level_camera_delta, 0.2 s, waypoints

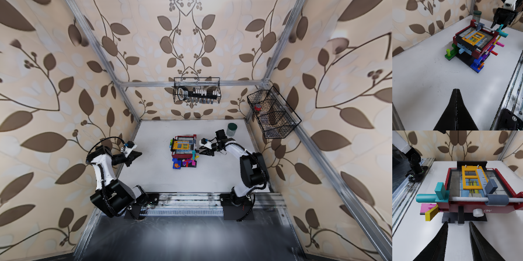R 19 747 427, -88 48 1, 2 1 100, 37. L -379 672 365, 61 56 56, 67 0 -74, 0. Camera 896, -2 77 64, 100 2 0

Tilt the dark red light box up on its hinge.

R502505504501502497501 L501499500
